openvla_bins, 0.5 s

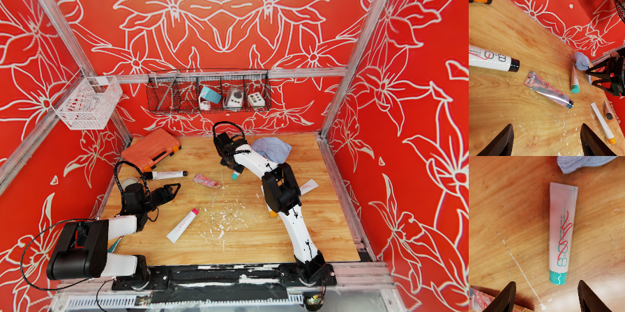R -1 45 1000, 4 26 96, 90 41 -14, 65. L -265 141 912, 54 -36 77, 69 -33 -64, 67. Camera 888, -3 -64 -77

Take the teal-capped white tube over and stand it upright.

131 125 137 128 147 123 179 128 128 128 128 129 128 179
